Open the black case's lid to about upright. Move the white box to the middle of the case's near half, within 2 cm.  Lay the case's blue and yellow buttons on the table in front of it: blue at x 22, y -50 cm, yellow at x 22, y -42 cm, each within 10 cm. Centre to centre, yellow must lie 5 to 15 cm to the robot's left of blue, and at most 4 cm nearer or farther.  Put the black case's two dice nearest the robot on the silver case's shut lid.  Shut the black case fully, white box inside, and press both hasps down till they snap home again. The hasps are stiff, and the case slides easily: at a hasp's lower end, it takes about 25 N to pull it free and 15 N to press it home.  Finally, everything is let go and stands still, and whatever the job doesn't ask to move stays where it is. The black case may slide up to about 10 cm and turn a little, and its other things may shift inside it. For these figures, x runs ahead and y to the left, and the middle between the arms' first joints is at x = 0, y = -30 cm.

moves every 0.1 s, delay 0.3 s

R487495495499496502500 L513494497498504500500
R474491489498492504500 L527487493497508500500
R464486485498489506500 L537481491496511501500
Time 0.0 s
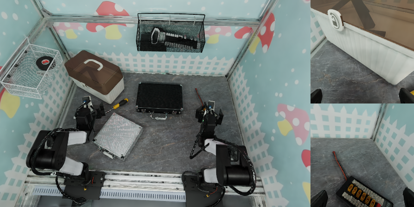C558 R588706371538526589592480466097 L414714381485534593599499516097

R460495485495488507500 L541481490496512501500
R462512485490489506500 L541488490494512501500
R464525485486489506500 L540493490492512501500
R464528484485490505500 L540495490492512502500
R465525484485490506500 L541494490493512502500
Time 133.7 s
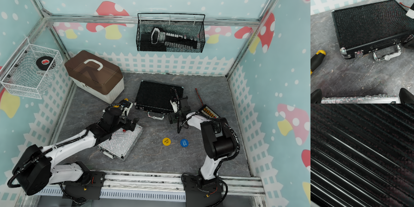C558 R540736375483586547593498536081 L474704359541559570586500449097

R501515499502500495490
R500515498502500496490
R501515497501500495490
R502515495500500495490
R503515493499499495490
R502515491498498495478
R500515489497496496480
R501514489497496496480
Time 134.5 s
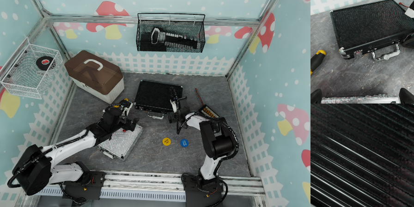C558 R540736378485584552594496533077 L474704359541559570586500449097

R501514489496497496480
R502514489496497496490
R502514489496497496490
R502514489496497496490
R502514488495497495490
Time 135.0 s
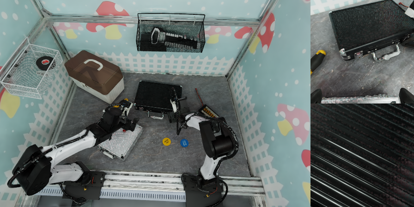C558 R539737378485583553594496533077 L474704359541559570586500449097

R502514488495497495490
R502507492494497498490
R503500495493497501490
R502500495493497501490
R503499496494497501490
R501499495495497501490
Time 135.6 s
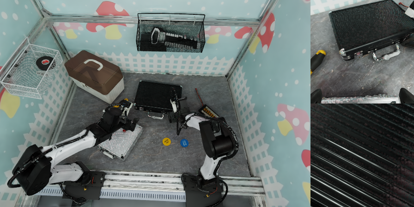C558 R539737378485583553594496533077 L474704359541559570586500449097

R501499496496497501490
R501499496496498501490
R501499496496498501490
R500499496496498502490
R499499496497499502490
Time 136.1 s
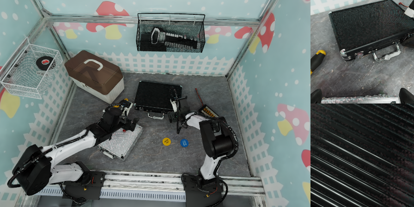C558 R540736378485584551594496534077 L474704359541559570586500449097

R498500497498500502490
R497500497
R498500498499501503490
R498500498
R498500498
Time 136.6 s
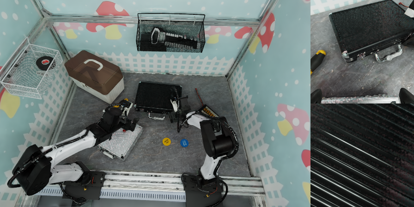C558 R541736378485586549593496536077 L474704359541559570586500449097

R497500498
R498499499499500502522
R499499499499500502522
R500497502500501501517
R504495508503502499500
R503479510507502500500
R503463511511502501500
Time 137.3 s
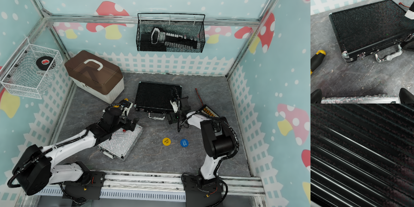C558 R540737375481587545593501538097 L474704359541559570586500449097

R502442513517503502500
R503424519524504502500
R504418518529506503500
R504421513530508504500
R505446498527512504500
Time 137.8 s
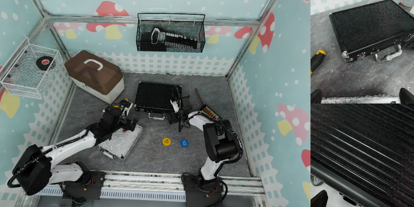C558 R538728374476585547592504539097 L474704359541559570586500449097

R504464490526516504500
R507484486522519502500
R509489492520521501500
R511488501519521501500
R511482510520519501500
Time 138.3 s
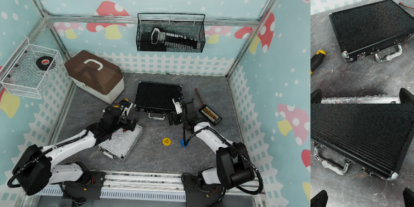C558 R537716365473575561593504537097 L474704359541559570586500449097

R510477512521518502500
R509473512521517502500
R508472511521516502500
R508471513521515502500
R509472515520514502500
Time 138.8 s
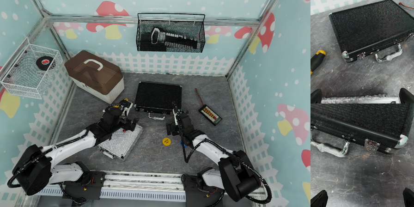C558 R537723354481574565597502526097 L474704359541559570586500449097

R509473515519514502500
R508472515519513502500
R506472514519513502500
R506472515519512502500
R507471517518511503500
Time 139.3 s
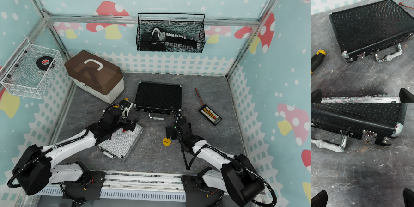C558 R537724351486571569598501520097 L474704359541559570586500449097

R507470519518511503500
R506470521517510503500
R505470521517509502500
R505471520516509502500
R505471520516508502500
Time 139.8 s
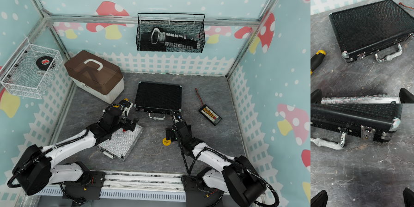C558 R538725349488570571599501516097 L474704359541559570586500449097

R505473519515508502500
R504477516513507501500
R504483513510506501500
R503488509507504500500
R502492506504503500500
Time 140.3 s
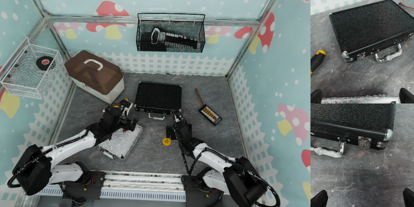C558 R538720352490563577599500512097 L474704359541559570586500449097

R501496503
hold
hold
hold
hold
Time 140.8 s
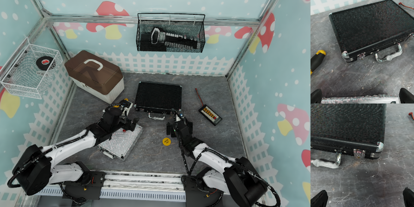C558 R540717354494559581600499508097 L474704359541559570586500449097

hold
hold
hold
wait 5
R500502499
R500502499
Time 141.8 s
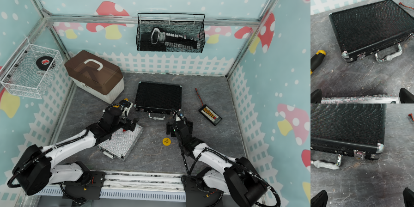C558 R539717354494558581600499508097 L474704359541559570586500449097

done
